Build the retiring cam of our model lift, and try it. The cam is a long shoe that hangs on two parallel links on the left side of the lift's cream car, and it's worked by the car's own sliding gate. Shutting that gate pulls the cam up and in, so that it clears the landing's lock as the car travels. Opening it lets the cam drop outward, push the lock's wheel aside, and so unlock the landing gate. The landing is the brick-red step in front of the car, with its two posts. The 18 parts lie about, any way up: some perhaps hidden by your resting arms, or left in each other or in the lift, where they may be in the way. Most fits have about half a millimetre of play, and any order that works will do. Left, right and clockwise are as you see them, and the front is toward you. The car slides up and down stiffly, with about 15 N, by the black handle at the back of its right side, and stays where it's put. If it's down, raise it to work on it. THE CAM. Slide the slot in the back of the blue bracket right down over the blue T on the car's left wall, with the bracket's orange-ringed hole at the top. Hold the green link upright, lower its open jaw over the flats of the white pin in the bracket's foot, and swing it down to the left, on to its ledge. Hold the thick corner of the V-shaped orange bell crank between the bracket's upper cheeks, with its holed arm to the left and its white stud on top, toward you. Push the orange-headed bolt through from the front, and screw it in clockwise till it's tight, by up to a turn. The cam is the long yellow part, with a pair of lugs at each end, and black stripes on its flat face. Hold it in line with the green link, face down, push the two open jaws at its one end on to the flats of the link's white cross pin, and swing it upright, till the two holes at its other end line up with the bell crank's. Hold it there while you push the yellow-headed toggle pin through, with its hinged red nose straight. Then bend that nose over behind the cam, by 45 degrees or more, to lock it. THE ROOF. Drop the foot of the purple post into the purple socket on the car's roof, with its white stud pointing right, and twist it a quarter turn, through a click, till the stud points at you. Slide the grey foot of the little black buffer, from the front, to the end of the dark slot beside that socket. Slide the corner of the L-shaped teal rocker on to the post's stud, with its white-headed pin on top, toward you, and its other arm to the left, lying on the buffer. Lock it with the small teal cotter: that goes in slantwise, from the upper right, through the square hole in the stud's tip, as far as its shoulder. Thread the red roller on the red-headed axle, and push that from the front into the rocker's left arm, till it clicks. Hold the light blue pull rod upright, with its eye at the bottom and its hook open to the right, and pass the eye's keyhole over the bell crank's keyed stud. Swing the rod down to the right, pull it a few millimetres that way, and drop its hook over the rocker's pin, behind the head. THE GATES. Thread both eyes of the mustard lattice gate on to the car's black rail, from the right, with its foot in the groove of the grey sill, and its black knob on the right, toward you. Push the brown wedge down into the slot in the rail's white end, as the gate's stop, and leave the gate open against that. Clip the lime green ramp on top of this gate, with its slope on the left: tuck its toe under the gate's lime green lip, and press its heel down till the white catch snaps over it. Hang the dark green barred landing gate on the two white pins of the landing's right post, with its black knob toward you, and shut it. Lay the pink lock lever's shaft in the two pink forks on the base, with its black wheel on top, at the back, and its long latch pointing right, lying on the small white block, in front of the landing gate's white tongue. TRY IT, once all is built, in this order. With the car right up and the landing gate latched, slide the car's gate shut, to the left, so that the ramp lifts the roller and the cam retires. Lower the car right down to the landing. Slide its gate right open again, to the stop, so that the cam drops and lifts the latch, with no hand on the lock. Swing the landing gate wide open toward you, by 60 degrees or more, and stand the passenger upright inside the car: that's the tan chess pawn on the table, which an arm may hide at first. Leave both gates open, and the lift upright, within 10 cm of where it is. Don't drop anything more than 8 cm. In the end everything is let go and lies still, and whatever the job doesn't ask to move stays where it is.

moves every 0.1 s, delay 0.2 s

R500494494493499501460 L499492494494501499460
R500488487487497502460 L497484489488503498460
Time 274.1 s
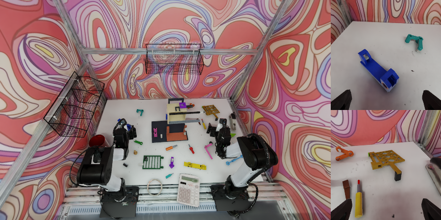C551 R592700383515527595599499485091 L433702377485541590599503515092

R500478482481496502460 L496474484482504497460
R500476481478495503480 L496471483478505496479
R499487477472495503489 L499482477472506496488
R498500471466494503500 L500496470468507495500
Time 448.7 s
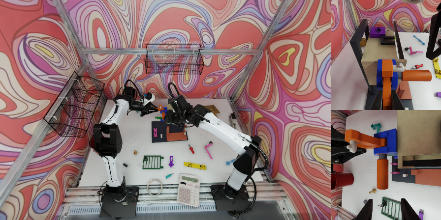C551 R504660365454577545587548507036 L491661384594534505506499400010

R497492502
R498496501
hold
hold
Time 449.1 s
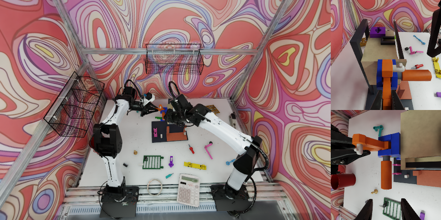C551 R503657365453575546586550508036 L491661384594534506506499400010

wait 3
L500501499499500501514
L500501500499500501512
L500501500500500501510
hold
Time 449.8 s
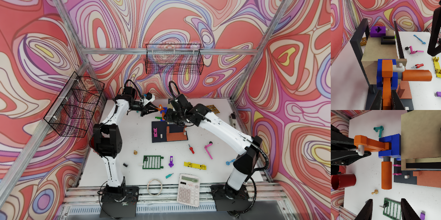C551 R503657365453575546587550507036 L490662384594535506507499400021

hold
hold
hold
hold
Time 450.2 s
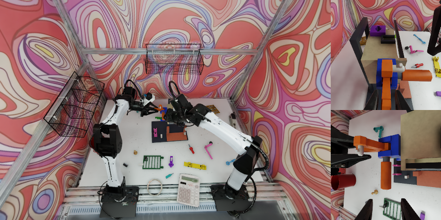C551 R503657365453575546587550507036 L490662384593535506507499400021

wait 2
L493496500
L487494500
L484493499
L486498500
L489503499
L492505499497501499500
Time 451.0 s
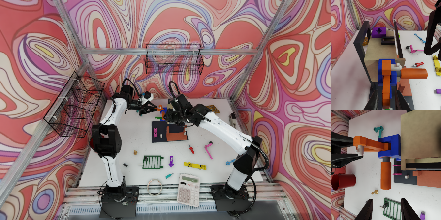C551 R503657365453575546587550507036 L486658384593536508507502400021

L491505500497501498500
L490505501497500498500
L490507502496500498500
L491508502496501498500
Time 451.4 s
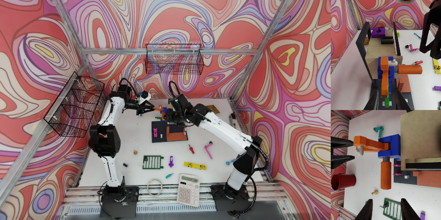C551 R503657365453575546587550507036 L484656383593537508507503400021

L494507502496501498500
L496508502496501497500
L498509502495501497500
L499509503496501497500
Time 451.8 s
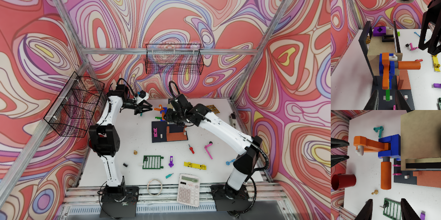C551 R503657365453575546586550507036 L482656383592537508507503400021

L500509504496500497500
L500509503496500497500
L500508503496500497500
L500506502497500497500
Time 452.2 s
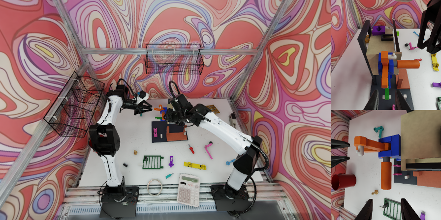C551 R503657365453575546586550507036 L481657383593537507507502400021

L500504501
hold
hold
hold
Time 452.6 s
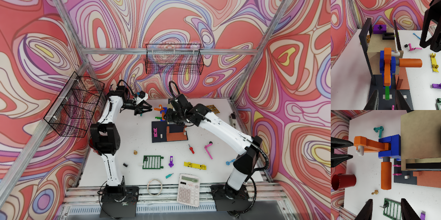C551 R503657365453575546586550507036 L481658384593535506507500400021

hold
hold
hold
hold
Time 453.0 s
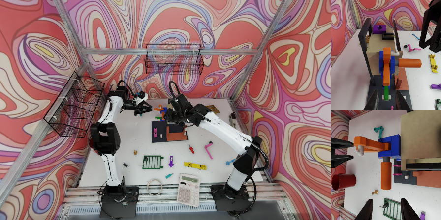C551 R503657365453575546586550507036 L481658383594535506507499400021

R497502490503496497510 L493499498499499502500
R493504481507492494510 L486498496497497504500
R491506471511487491505 L481498492494493507500
R490503462514483489500 L480498489492490511500
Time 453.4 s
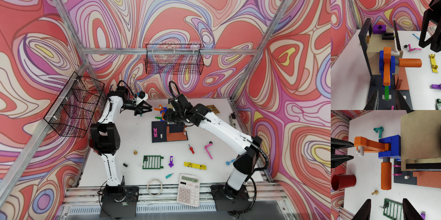C551 R503658365454575547587548509046 L480659383594535506508498400021

R493494463517481490500 L481497484490487515500
R495488467520481491500 L481494481490484517500
R497490472521481491500 L479493482490482519500
R497493474521481489500 L477496483489480519500
